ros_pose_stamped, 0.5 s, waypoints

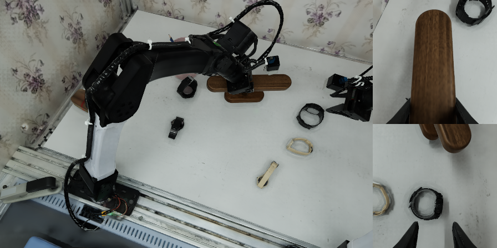R 424 -234 118, 26 53 -81, 96 -2 29, 44. L 429 4 104, 42 -48 -77, -90 -37 -25, 49. Camera -100 14 714, 47 17 -87, 33 -94 -1
right_pose: {position: {x: 0.4244, y: -0.2338, z: 0.1177}, orientation: {x: -0.649, y: -0.695, z: -0.297, w: 0.092}}
right_gripper: {position: 0.0440}
left_pose: {position: {x: 0.4293, y: 0.0043, z: 0.1037}, orientation: {x: 0.759, y: -0.558, z: 0.329, w: 0.075}}
left_gripper: {position: 0.0494}

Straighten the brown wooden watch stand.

right_pose: {position: {x: 0.4244, y: -0.2338, z: 0.1176}, orientation: {x: -0.650, y: -0.694, z: -0.297, w: 0.092}}
left_pose: {position: {x: 0.4297, y: -0.0084, z: 0.0908}, orientation: {x: 0.631, y: -0.692, z: 0.315, w: 0.153}}
left_gripper: {position: 0.0392}
